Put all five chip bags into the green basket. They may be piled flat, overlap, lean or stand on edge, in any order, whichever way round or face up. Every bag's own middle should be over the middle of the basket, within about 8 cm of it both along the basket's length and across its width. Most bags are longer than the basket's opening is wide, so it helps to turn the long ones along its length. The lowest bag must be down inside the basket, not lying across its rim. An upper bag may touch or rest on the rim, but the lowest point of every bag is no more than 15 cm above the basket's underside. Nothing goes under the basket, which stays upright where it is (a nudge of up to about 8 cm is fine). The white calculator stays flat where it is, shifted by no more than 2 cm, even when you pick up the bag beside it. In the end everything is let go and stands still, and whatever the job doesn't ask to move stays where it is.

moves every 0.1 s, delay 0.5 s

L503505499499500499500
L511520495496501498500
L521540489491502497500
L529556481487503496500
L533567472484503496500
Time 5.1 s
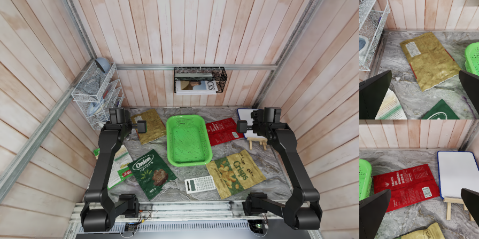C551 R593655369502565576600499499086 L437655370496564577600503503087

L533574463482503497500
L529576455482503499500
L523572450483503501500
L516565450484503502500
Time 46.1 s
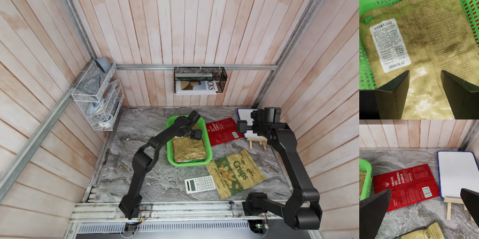C551 R593655369502565576600499499086 L509695379508589544597502478061

L454468481
L454468482
L454468482
L454467482
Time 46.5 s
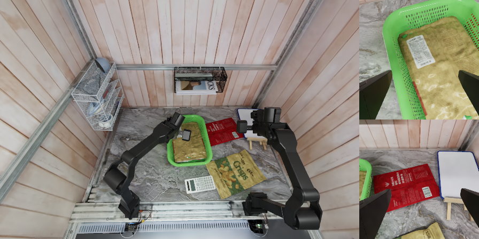C551 R593655369502565576600499499086 L491679373513580558597502476085

L454467481
L454467481
L454467481
L473480488
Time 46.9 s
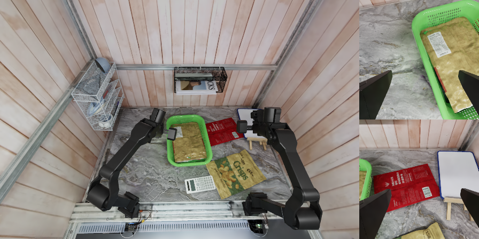C551 R593655369502565576600499499086 L472666366514580558597501476085

L491494496
hold
hold
hold
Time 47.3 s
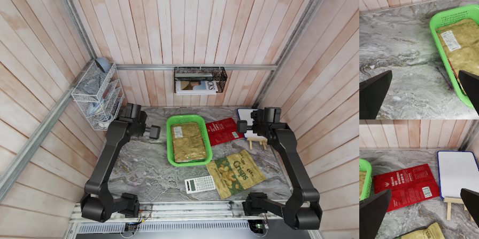C551 R593655369502565576600499499086 L453652359514580558597500476085

hold
R499502503
R498507510498500500500
R496515519495500501500
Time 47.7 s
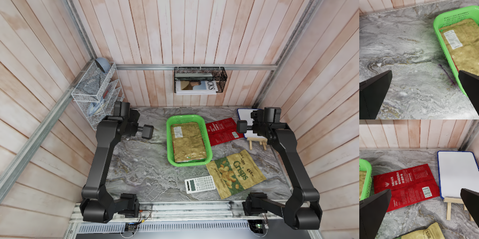C551 R593655369502565576600499499086 L451651358515580558597500475085

R493523529492500502500
R490531536491500502500
R487539540490500501500
R485547541488500501500
R484554540488500500500
R483559538488500500500
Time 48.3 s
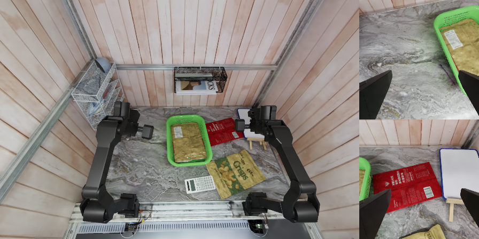C551 R591662378500571570600500499086 L451651358515580558597500475085

R482561533488501500500
R483560527489501500500
R484556521491501500500
R487549516492500499500
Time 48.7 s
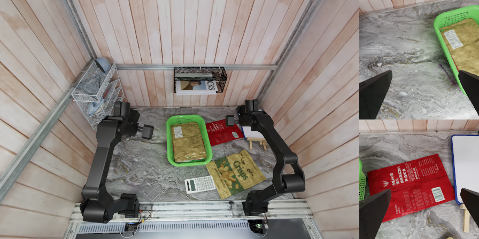C551 R586679392499581559600501499086 L451651358515580558597500475085

R491538511494500499500
R494522506497500500500
R497508503
hold
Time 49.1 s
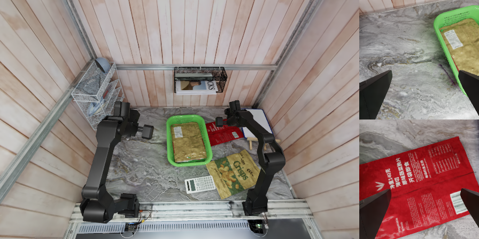C551 R578706404500590544600500499086 L451651358515580558597500475085

hold
hold
hold
hold
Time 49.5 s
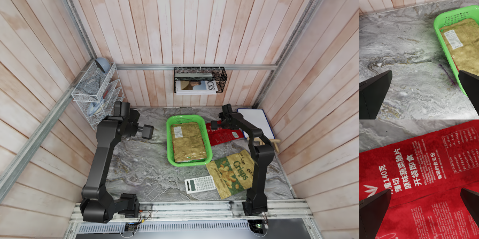C551 R576715406501592540600500499086 L451651358515580558597500475085

hold
R501501500
R501503500
R500505500
R499505499
R500505499
R501505500
R500506500
R500506500
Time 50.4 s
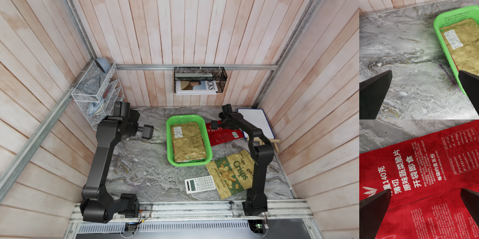C551 R577715406501591540600500498086 L451651358515580558597500475085

R500506499
R500505499
R500505500
R500505500
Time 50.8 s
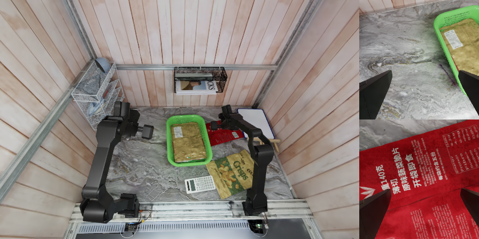C551 R577717406501591540600500498086 L451651358515580558597500475085

R500505499
R500505499
R500506500
R500506500
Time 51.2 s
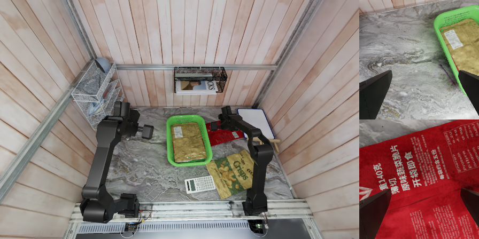C551 R577719406501591540600500498086 L451651358515580558597500475085

R500505499
R500506500
R500505500
R500500500
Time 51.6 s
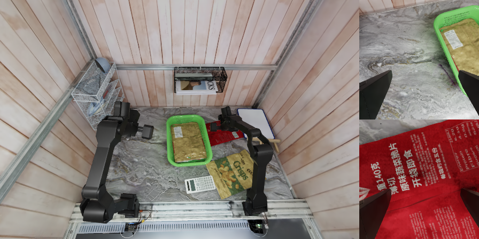C551 R577721406501591541600500498086 L451651358515580558597500475085

hold
R500500500
hold
hold
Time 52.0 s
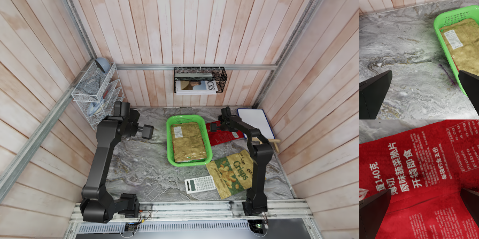C551 R577721406501591541600500498086 L451651358515580558597500475085

R500502499500500500460
R500502500501500500460
R500502499500500500460
R500502498499500500460
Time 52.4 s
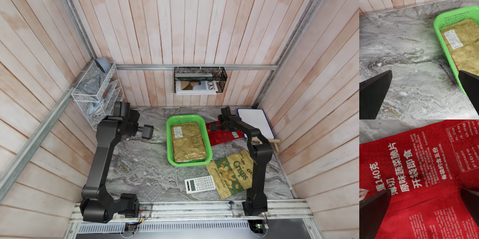C551 R577721406501591541600500498086 L451651358515580558597500475085

R500502499499500500471
R500501500500500500483
hold
R500502498
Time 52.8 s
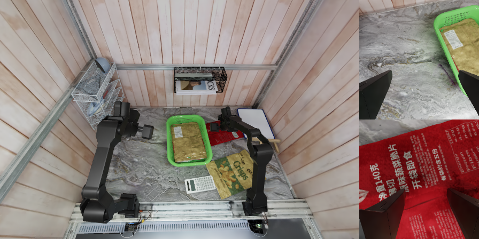C551 R577721407501591542600500498023 L451651358515580558597500475085

R500502498
R501502499
R501503498
R500502499
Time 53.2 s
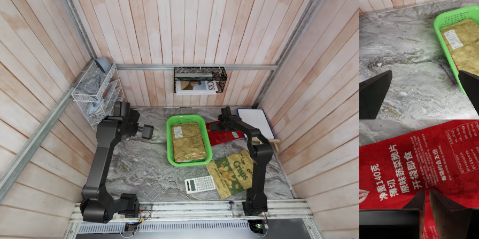C551 R577721407501591542600500498004 L451651358515580558597500475085

R500502499
R496489502
R493479505
R510471509500503500496
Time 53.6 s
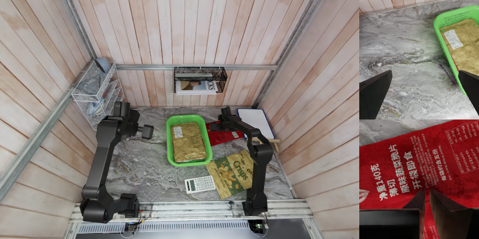C551 R577721407501591542600500498004 L451651358515580558597500475085

R527470510501506500496
R536466508500504500496
R533461506
R523458503501491500496
R513457501501484500496
R505458500500480500496
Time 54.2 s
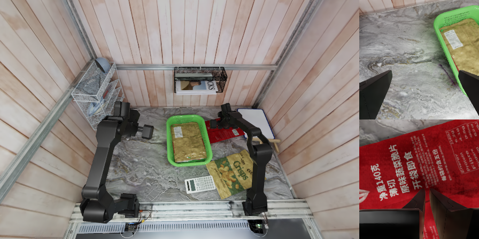C551 R580712409502591540600500494004 L451651358515580558597500475085

R500460500500479500496
R500477500501487500496
R500492500500496500496
hold
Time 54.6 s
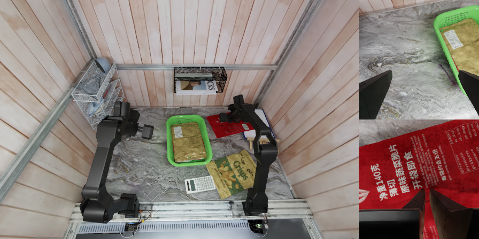C551 R590697411498591541600501504004 L451651358515580558597500475085

hold
hold
hold
R488500499501495500496
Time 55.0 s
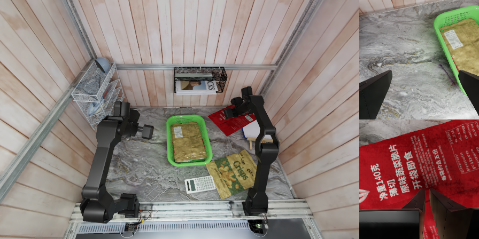C551 R590687411489591539597502522004 L451651358515580558597500475085

R456503494500483500496
R416505485499468500496
R385506471499456499496
R372509454500449500496
R376509440500448501496
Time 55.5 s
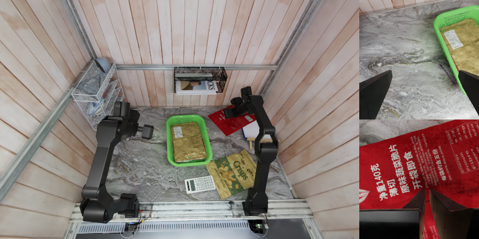C551 R587687411488591539597501526004 L451651358515580558597500475085

R392506434501452501496
R418503440502462501496
R452503459501476501496
R482501483500490501496
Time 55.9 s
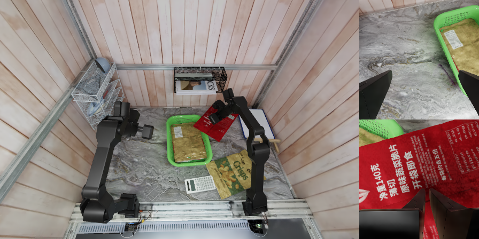C551 R542690397467591524563502577004 L451651358515580558597500476085

R498500498
hold
hold
hold
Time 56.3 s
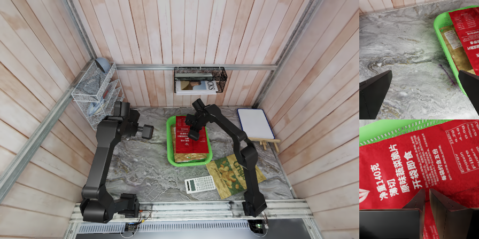C551 R513692378458590508523502597004 L451651358515580558597500476085

hold
R500508501
R501526501500501500496
R502542500
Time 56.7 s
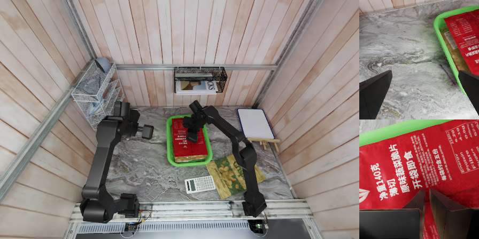C551 R513692378458590507521502598004 L451651358515580558597500476085

R503538498
R502517499
R500502500
hold
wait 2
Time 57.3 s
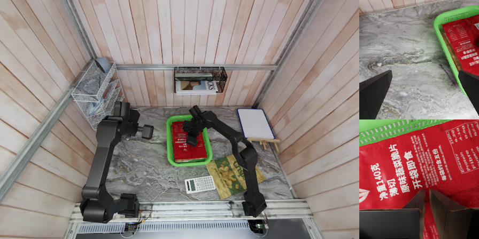C551 R514705377458590507522503598004 L451651358515580558597500476086

R500499500500501500522
R500500500500501500522
R502486499500500500519
R503473498
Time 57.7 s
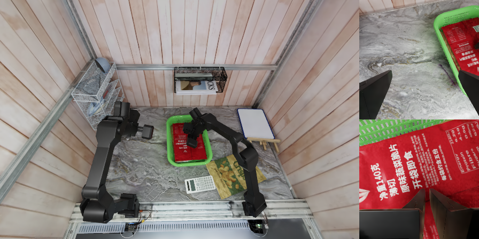C551 R514705377458590507522502597005 L451651358515580558597500476086

R513458492501508500540
R523453485501517501540
R534458478501521501540
R540465476501521501524
R542468473502521500509
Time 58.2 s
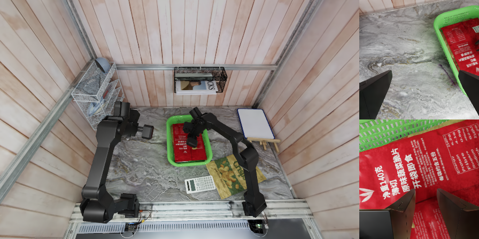C551 R515700377458590507523503597026 L451651358515580558597500476086

R542467474502521500500
R525480484501513501500
R508495495500504501500
hold
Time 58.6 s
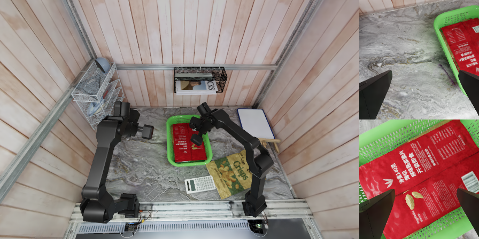C551 R526683369461590520546501589084 L451651358515580558597500476086

hold
hold
hold
R501501499500501499500
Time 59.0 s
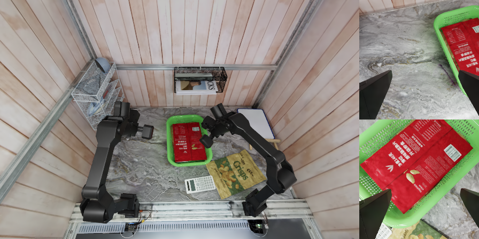C551 R537674362465589529562499579085 L451651358515580558597500476086

R507505497499505499500
R514510495498509499500
R521515493496514499500
R527520489496518499500
R533525486495522499500
R536528483496525499500
R538531480496526499500
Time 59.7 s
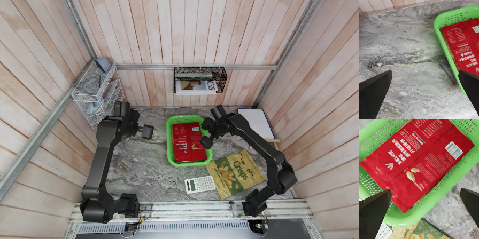C551 R539676361467590529566500575085 L451651358515580558597500476086

R540534478497527499500
R541536476497528499500
R540536474498528499500
R537535473499527499500
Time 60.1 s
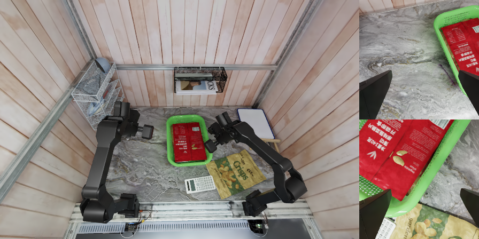C551 R551685355478592531585502553085 L451651358515580558597500476086

R535535473499525499500
R532533474500523499500
R527528477500520499500
R521523481501516499500
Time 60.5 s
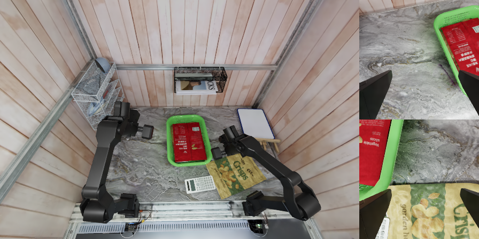C551 R567699345492594534598502518085 L451651358515580558597500476086

R516518485501512500500
R510510491501507500500
R504504497
hold
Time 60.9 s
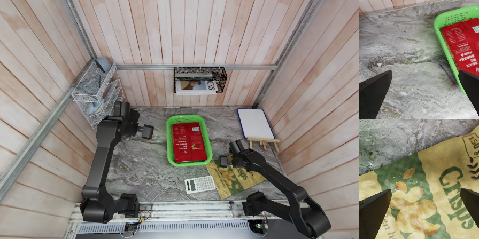C551 R580712335505594533599499486085 L451651358515580558597500476086

hold
hold
hold
R500502499
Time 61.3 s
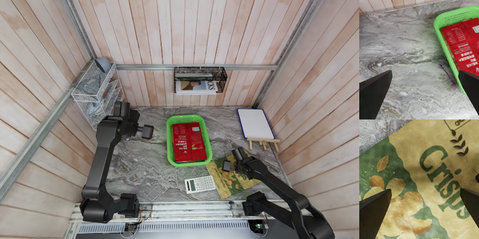C551 R584717331510594534597499475085 L451651358515580558597500476086

R500504499
R500505500
R500504500
R500504500
R500505500
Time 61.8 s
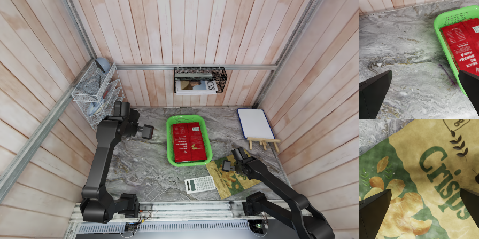C551 R584717331510594534597499474085 L451651358515580558597500476086

R500505500
R500505500
R500505500
R500504500
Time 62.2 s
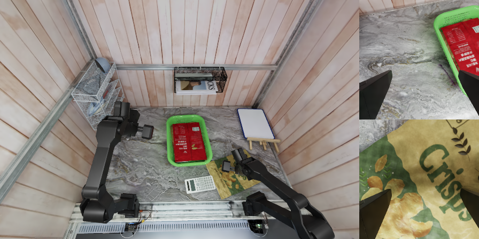C551 R584718331510594534597499474085 L451651358515580558597500476086

R500504500
R500505500
R500505499
R500500500
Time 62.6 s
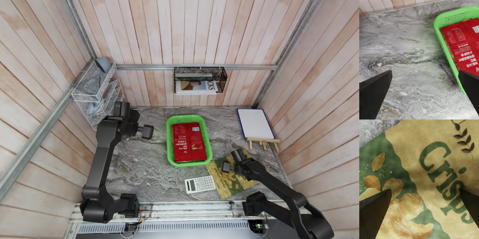C551 R584721331510594534597499474085 L451651358515580558597500476086

hold
hold
R500499499
hold
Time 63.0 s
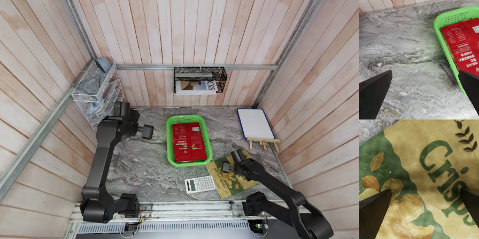C551 R584722331509593534597500474085 L451651358515580558597500476086

R500498499
hold
hold
hold
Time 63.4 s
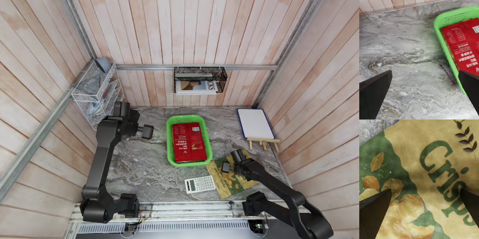C551 R584721331510593534597499474085 L451651358515580558597500476086

hold
R500501500501500500460
R500502500501500500460
R500502500500500500460
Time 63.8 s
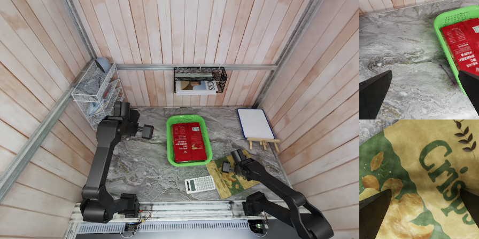C551 R584721331510594534597499474085 L451651358515580558597500476086

R500501500500500500460
R500501499500500500472
R500501499499500500486
hold
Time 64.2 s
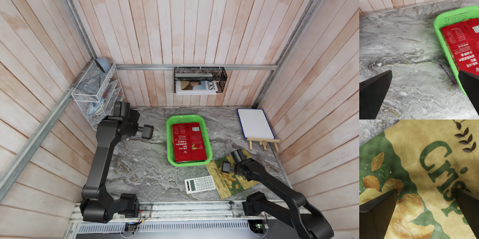C551 R584721331510593535597499474049 L451651358515580558597500476086

hold
hold
hold
R500490495
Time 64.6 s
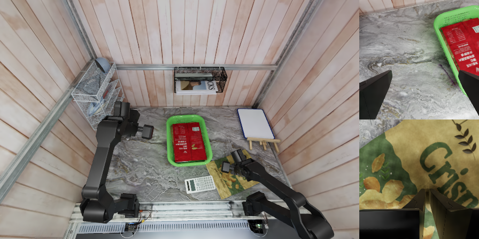C551 R584721331510593535597500474004 L451651358515580558597500476086

R500479491
R492466480501491500497
R484459471501483501497
R477454473501480500497
R473451481500480500497
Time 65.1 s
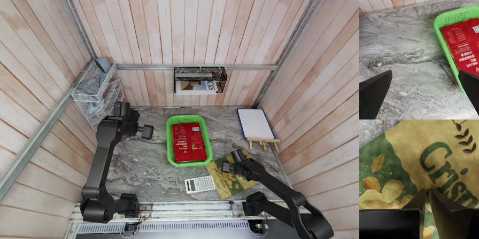C551 R584719330510594534597499474004 L451651358515580558597500476086

R467450496501480501497
R465451506501480501497
R462455515501479500497
R462458520500479500497
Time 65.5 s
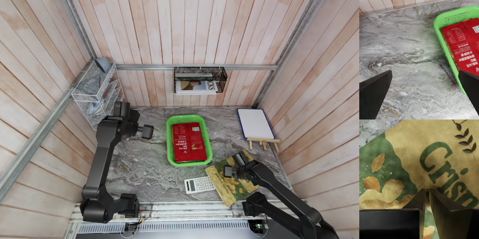C551 R579706320504594534600499493004 L451651358515580558597500476086

R464461523500480500497
R466463523501480501497
R480479513501488501497
R493492505500496500497
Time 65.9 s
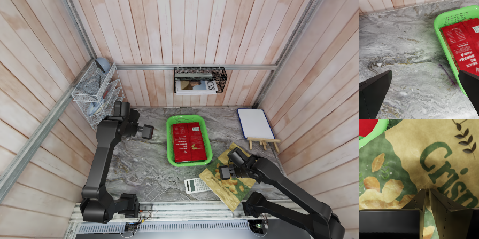C551 R563685323492593535597499524004 L451651358515580558597500476086

hold
hold
hold
hold
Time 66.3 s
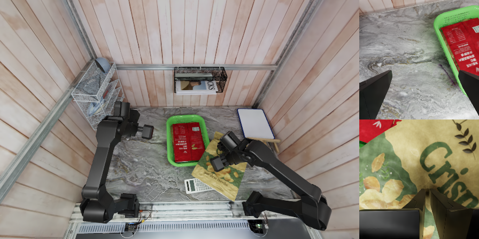C551 R553674329484593532590500545004 L451651358515580558597500476086

hold
hold
hold
hold
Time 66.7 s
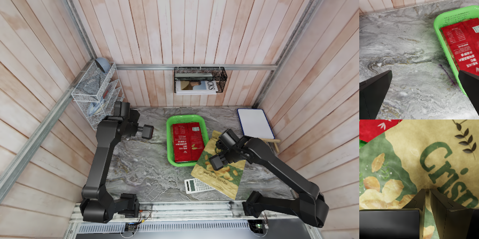C551 R553674330485594531590500544004 L451651358515580558597500476086

hold
R498499502
R492497508500497500497
R482496516500493500497
R473496525499489500497
R466498533499487499497
R462501540499486499497
R459506544499484499497
R458512547499483500497
R458517547500483501497
